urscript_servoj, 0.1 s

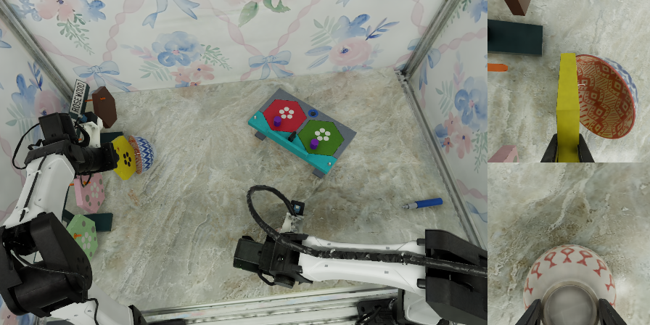R joints 70 100 64 -55 29 90, 179 -57 69, 44 -19 -88, -35 -94 2, 49. L joints 17 106 80 -37 16 8, 442 381 115, 49 -16 -86, 1 -98 19, 15. Camera 3 52 853, 47 -2 -88, -9 -100 -2
servoj([1.2273, 1.7423, 1.1241, -0.9584, 0.5060, 1.5703]) # right
rq_move(119) # right
servoj([0.2938, 1.8470, 1.3941, -0.6420, 0.2879, 0.1451]) # left
rq_move(214) # left

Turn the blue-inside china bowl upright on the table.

rq_move(237) # right
servoj([0.3004, 1.8385, 1.4183, -0.5599, 0.2650, 0.1752]) # left
rq_move(255) # left
